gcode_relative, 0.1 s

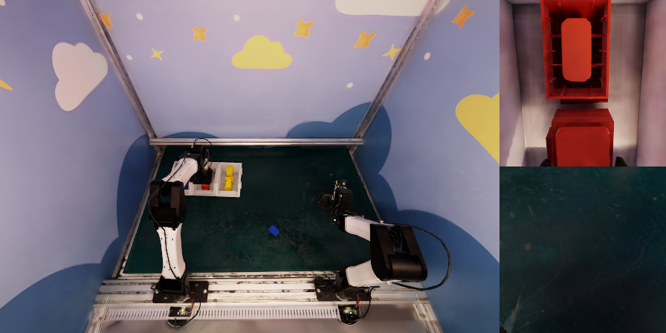R 369 -350 63, 76 -20 -62, -27 -96 -1, 97. L 473 269 57, 24 -2 -97, -5 -100 1, 40. Camera -113 48 908, 63 -1 -78, -1 -100 0

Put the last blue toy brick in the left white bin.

T2 G91 G1 X-6.5 Y-2.6 Z16.7 A-0.1 B0.4 C0.6 S46.2
